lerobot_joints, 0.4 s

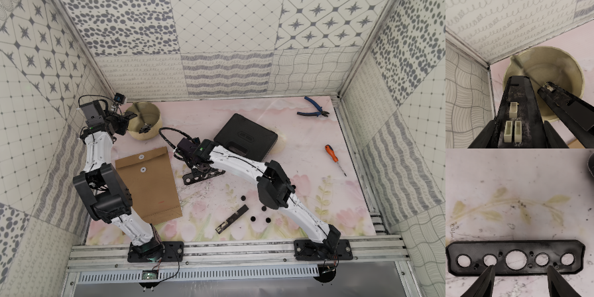R joints 59 144 134 -68 13 39, 312 134 51, 28 6 -96, 30 -95 2, 55. L joints 24 100 81 -21 17 39, 474 461 194, 78 1 -62, -24 -92 -32, 49. Camera -139 38 977, 51 2 -86, -1 -100 -2
{"right_j1.pos": 58.8, "right_j2.pos": 144.1, "right_j3.pos": 134.3, "right_j4.pos": -67.6, "right_j5.pos": 12.6, "right_j6.pos": 38.8, "right_grip.pos": 59, "left_j1.pos": 23.8, "left_j2.pos": 99.8, "left_j3.pos": 80.7, "left_j4.pos": -20.6, "left_j5.pos": 17.5, "left_j6.pos": 39.1, "left_grip.pos": 53}

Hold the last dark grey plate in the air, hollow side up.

{"right_j1.pos": 58.8, "right_j2.pos": 143.3, "right_j3.pos": 133.6, "right_j4.pos": -66.8, "right_j5.pos": 12.4, "right_j6.pos": 39.0, "right_grip.pos": 60, "left_j1.pos": 23.9, "left_j2.pos": 99.9, "left_j3.pos": 80.6, "left_j4.pos": -23.4, "left_j5.pos": 17.8, "left_j6.pos": 38.9, "left_grip.pos": 27}
